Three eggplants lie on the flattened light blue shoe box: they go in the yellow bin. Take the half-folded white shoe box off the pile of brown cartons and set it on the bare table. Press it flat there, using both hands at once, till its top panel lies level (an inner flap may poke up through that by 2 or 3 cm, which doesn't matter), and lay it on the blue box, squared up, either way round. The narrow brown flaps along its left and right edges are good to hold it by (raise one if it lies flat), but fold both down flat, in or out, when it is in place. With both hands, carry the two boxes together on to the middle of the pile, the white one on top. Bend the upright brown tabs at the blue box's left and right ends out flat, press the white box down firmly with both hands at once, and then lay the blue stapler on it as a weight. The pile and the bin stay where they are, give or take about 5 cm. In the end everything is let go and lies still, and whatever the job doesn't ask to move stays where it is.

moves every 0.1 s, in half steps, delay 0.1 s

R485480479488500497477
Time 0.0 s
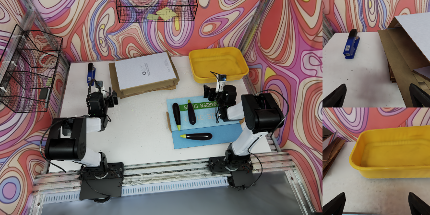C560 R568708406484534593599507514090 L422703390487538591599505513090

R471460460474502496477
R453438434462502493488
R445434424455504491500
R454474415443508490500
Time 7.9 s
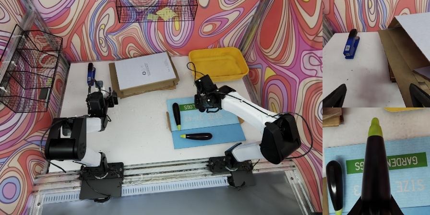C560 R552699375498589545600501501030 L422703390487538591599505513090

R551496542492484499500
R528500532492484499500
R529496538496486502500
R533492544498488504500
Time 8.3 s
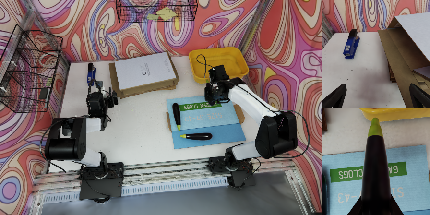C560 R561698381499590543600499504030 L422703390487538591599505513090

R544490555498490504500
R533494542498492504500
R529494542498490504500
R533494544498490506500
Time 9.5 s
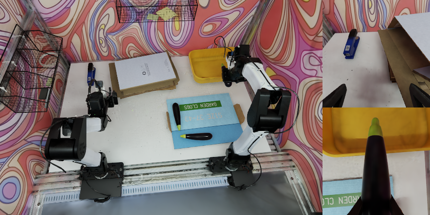C560 R585694407500590543600498506030 L422703390487538591599505513090

R536506565497492508500
R529508546497494508500
R525512548498494506500
R518514551498494506500
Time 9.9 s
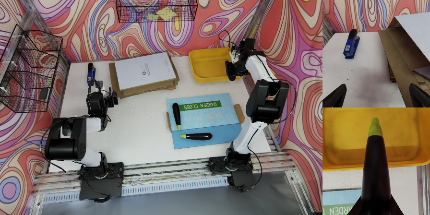C560 R592695416499590543600498506030 L422703390487538591599505513090

R523514572502494506500
R522518556499496508500
R520526552495496508500
R516530555493494510500
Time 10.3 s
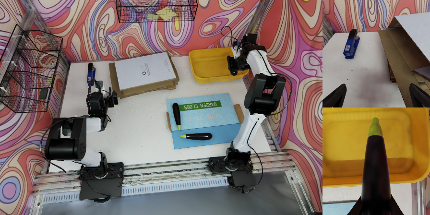C560 R597696427500590544600497507030 L422703390487538591599505513090

R515532567495494510500
R517546565495494510500
R516556559495496508500
R516558559497496508500
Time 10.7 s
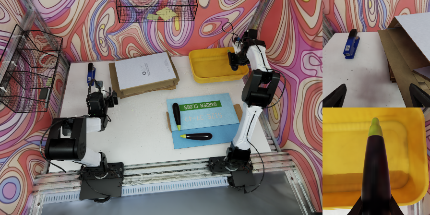C560 R601701440499589545600497508030 L422703390487538591599505513090

R509548545497496508500
R504560532499496508500
R498570522499496508500
R496574522501496508500
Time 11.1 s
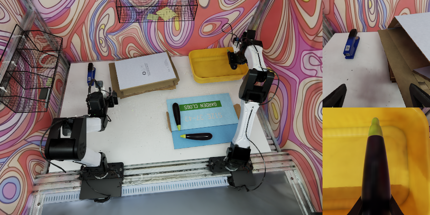C560 R603707447499589545600497508030 L422703390487538591599505513090

R496580524501496508500
R495566516499496508500
R495558510499498508500
R494550504499498508500
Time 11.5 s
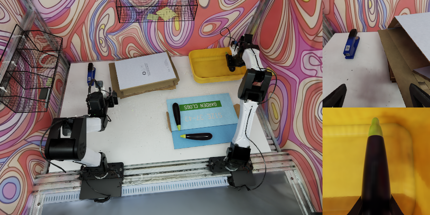C560 R604715449499589546600497508030 L422703390487538591599505513090

R492550501497498508500
R492550499497498508500
R492548499497498508500
R490550497495498508500
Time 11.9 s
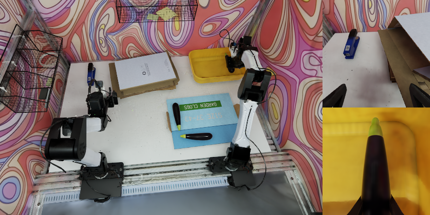C560 R604718450499589546600497508030 L422703390487538591599505513090

R490550497495498508500
R490550497495498508500
R490548497495498508500
R490542495495498508500
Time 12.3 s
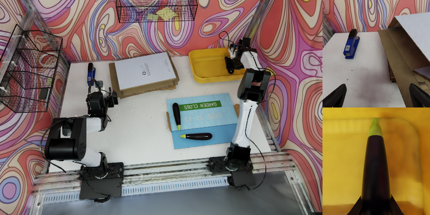C560 R604721450499589546600497508030 L422703390487538591599505513090

R490536495495498508500
R490532495495498508528
R490532495495498508528
R490532495495498508517
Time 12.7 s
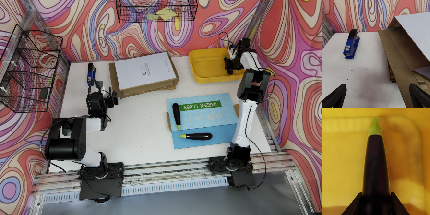C560 R604722450499589546600497509056 L422703390487538591599505513090

R490528495495498508500
R492520493498498506500
R496510496
hold
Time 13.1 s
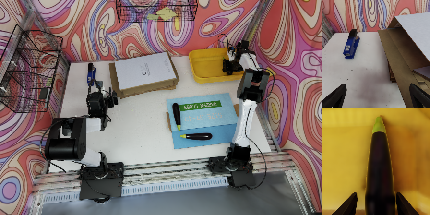C560 R602727449495590543600501510056 L422703390487538591599505513090

R502490504
R504490504
R504490502
R504490502
R502490502
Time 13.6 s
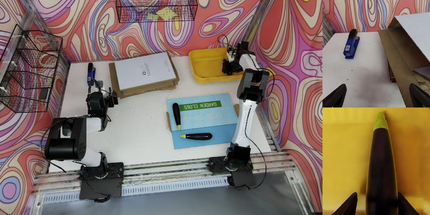C560 R602727449495590544600501510056 L422703390487538591599505513090

R500492502
R500490502
R500492502
R500492502
R500492502
R500492502
R500492502
R500492502
R500492502
R500492502
R500492502
R500492502
R500492502
R500492502
R500492502
R500492502
R500492502
R500494500
R502496500
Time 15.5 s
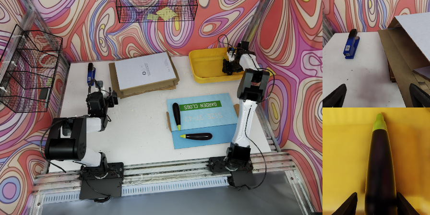C560 R603726449495590544600501510056 L422703390487538591599505513090

hold
hold
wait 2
R498476478492500501500
R495450458484500503500
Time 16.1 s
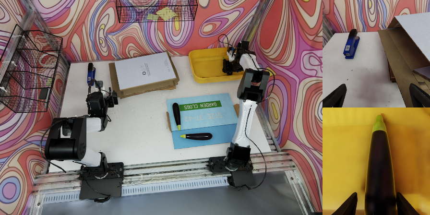C560 R603726449495590544600501510056 L422703390487538591599505513090

R497404462494500502500
R500368474506500498500
R491374453508500497511
R481392432506500496511
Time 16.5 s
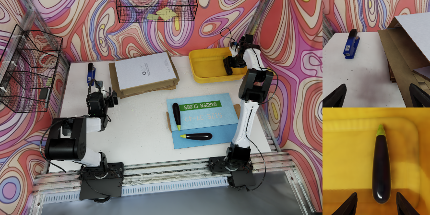C560 R602706445496588547600500510061 L422703390487538591599505513090

R470444412496500498506
R466484409490502499500
R466510417488502501500
R472526446490500501500
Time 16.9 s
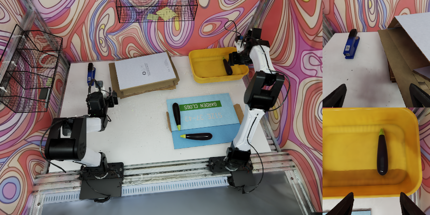C560 R599693430498588547600498509067 L422703390487538591599505513090

R467522450492502501500
R462514447
R453510430494502500500
R443504432
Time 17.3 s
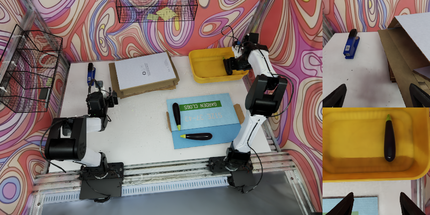C560 R593693420498590544600498510067 L422703390487538591599505513090

R438502437
R438512441496504500500
R434522447494506502500
R431528449492506501500
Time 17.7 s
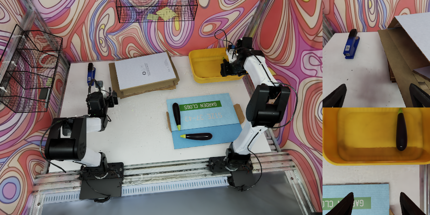C560 R582689410497589545599497511067 L422703390487538591599505513090

R429530451492506501500
R452528467492506501500
R452528467494508502500
R448530464494508500500
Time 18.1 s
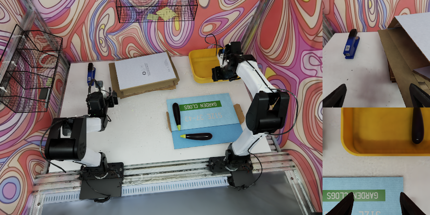C560 R572689404496589545599498512067 L422703390487538591599505513090

R435534453492506499500
R423530452492504499500
R427530453492508499500
R433532451492510497500
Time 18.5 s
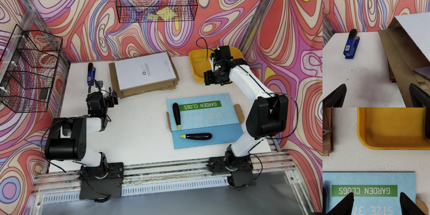C560 R559690398495589545599498513067 L422703390487538591599505513090

R433534449492510497500
R435534449490510497500
R437534449490510495500
R437534449490510495500
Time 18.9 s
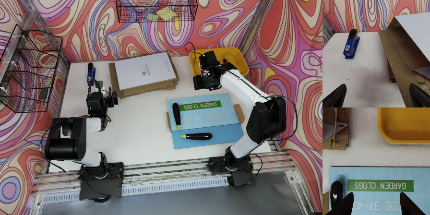C560 R546690391495589544599499514067 L422703390487538591599505513090

R437534449492510495500
R435534451492510495500
R464534465492512495500
R462540469492512495500
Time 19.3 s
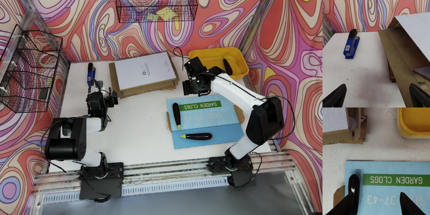C560 R533690383493589544599501515067 L422703390487538591599505513090

R456544471492510495500
R444548468492508495500
R448550470492506495500
R466558477492508493500
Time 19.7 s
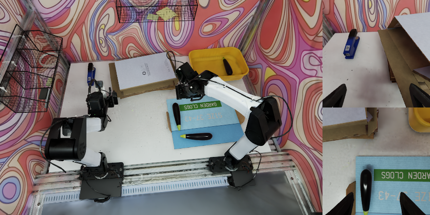C560 R524692378492590543599502514067 L422703390487538591599505513090

R481558485494510494500
R485564485495508492500
R491570485493506489500
R495570486493506487500
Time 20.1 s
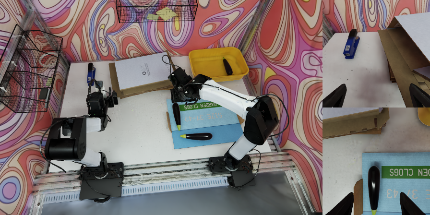C560 R520695375491590543599504512067 L422703390487538591599505513090

R497564490493504489500
R499560490493504489500
R499558490493504489500
R499560488493504487500
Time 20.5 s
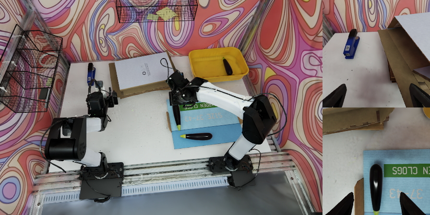C560 R519697374492590543599504512067 L422703390487538591599505513090

R499560486493504487500
R503556488493504487500
R509552493493504487500
R510548495495504488500
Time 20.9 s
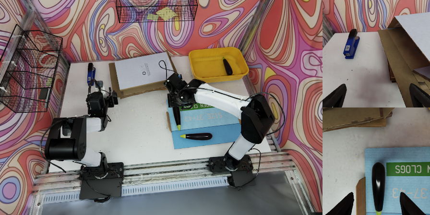C560 R518699373492590542599504511067 L422703390487538591599505513090

R510548495495502488500
R510546495493502487500
R510546495493502487500
R508538495495502490500
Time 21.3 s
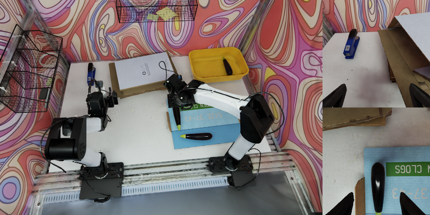C560 R518702373494591541599502511067 L422703390487538591599505513090

R506524494496502494500
R502506498
hold
hold
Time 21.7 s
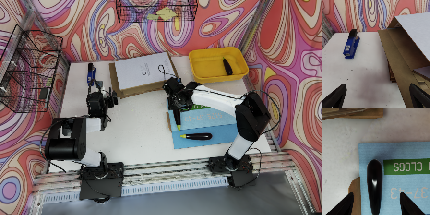C560 R519705372497592540599499510067 L422703390487538591599505513090

R489524509504498504495
R477548518507496509495
R481546515506496506490
R487550509504494502490
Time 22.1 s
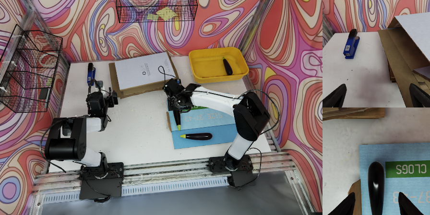C560 R518711373496591541600500510060 L422703390487538591599505513090

R490540505502494502490
R494542502500494500495
R498544498498494498500
R498538498
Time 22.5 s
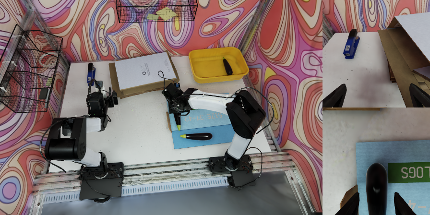C560 R518718373496591541599500510050 L422703390487538591599505513090

R498528498
R496522500
R498520498
R498522498498496498500
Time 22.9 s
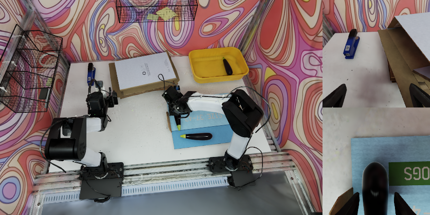C560 R518721373496591541599500510050 L422703390487538591599505513090

R500522496498496498500
R500522496496496498500
R500516496
R498510498
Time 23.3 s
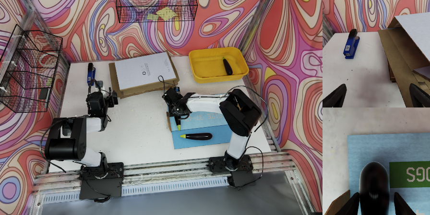C560 R518724373496591541599499510050 L422703390487538591599505513090

R500508498498496500495
R500506496498496500495
R500506496498496498490
R500504496498496498490
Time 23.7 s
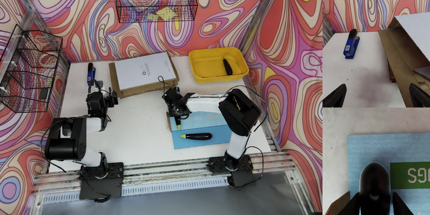C560 R518724373496591541599499510043 L422703390487538591599505513090

R500504496498496498490
R500504496498496500490
R500504496498496500490
R500504496498498500490
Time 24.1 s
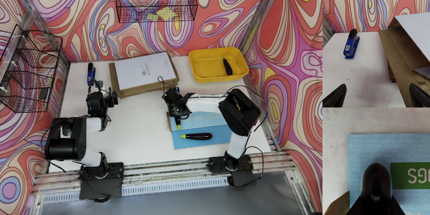C560 R518725373496591541599499512030 L422703390487538591599505513090

R500502496498498500490
R500502496498500500495
R500502496498500500495
R500502496498500500495
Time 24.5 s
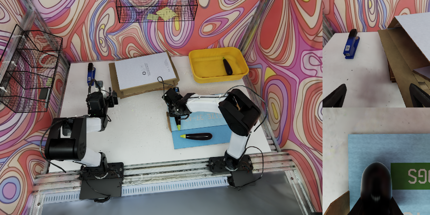C560 R518725373496591541599499513029 L422703390487538591599505513090

R500502496498500500505
R500502496
R500502496
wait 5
R525476482493500491500
R549452465487500485500
R548406473494500494500
R532364494506500506500
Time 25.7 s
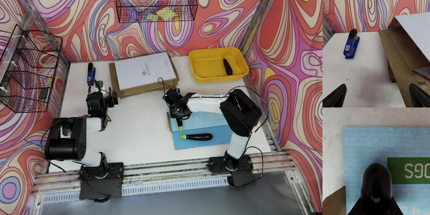C560 R523723367502594533599494513029 L422703390487538591599505513090

R527348546519500517500
R536356583525500522500
R557402594519502513500
R562436587514498505500
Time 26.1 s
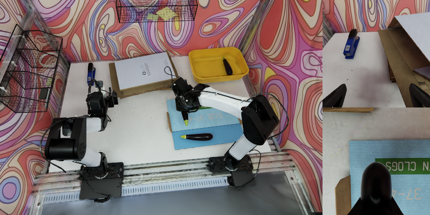C560 R529705375494592539599502511029 L422703390487538591599505513090

R554452580514494503500
R550452584516494503500
R550454588516494503500
R549454594518494503500
